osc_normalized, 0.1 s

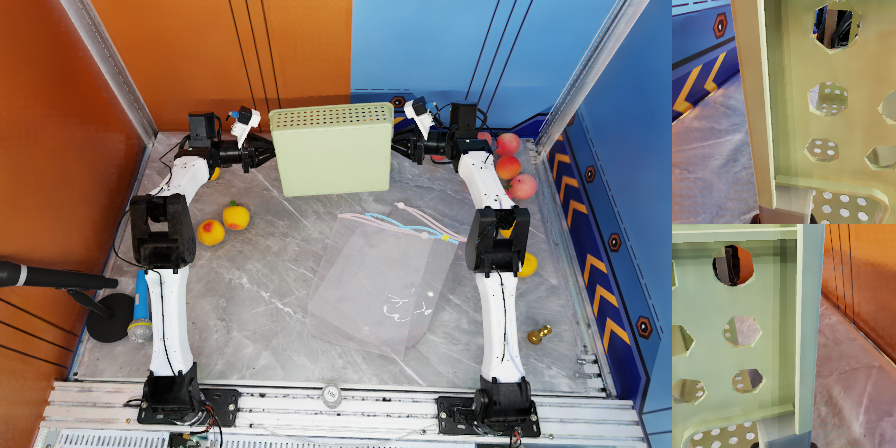R 606 -114 155, 21 96 -19, 94 -25 -22, 17. L 584 169 143, 26 -95 -17, -92 -30 24, 16. Camera -99 -11 933, 51 3 -86, 3 -100 -1

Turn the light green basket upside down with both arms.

[0.000, -0.002, -0.017, -0.004, 0.101, -0.039, 0.72, 0.006, 0.003, -0.018, -0.007, 0.096, 0.028, 0.75]
